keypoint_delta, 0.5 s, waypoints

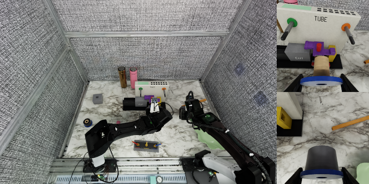R 310 720 407, 4 77 64, 100 -3 -3, 62. L 102 694 429, 7 41 91, 99 -11 -3, 61. Camera 887, 0 78 63, 100 1 0

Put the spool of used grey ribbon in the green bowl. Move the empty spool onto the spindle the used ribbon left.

R568488493531537434449540442 L575503520463502501544498498
